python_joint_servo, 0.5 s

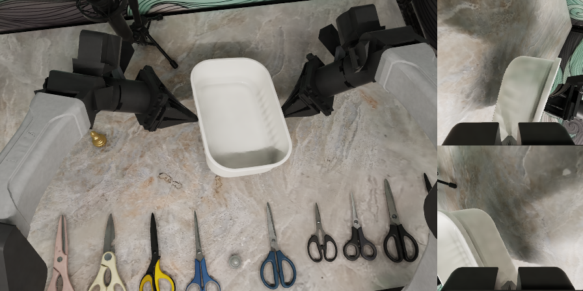R joints 3 122 99 -55 -39 35, 407 -156 99, 13 64 -75, -42 -65 -63, 0. L joints -18 124 103 -40 44 -54, 411 19 129, 12 -76 -63, 36 -56 75, 0. Camera 139 6 735, 33 -5 -94, -14 -99 0
right.servo_j([0.050, 2.134, 1.734, -0.960, -0.689, 0.616])
right.gripper.move(0.000)
left.servo_j([-0.315, 2.167, 1.794, -0.690, 0.760, -0.949])
left.gripper.move(0.000)

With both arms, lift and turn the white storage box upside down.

right.servo_j([0.076, 2.152, 1.747, -0.951, -0.823, 0.636])
left.servo_j([-0.339, 2.216, 1.759, -0.662, 0.769, -0.955])
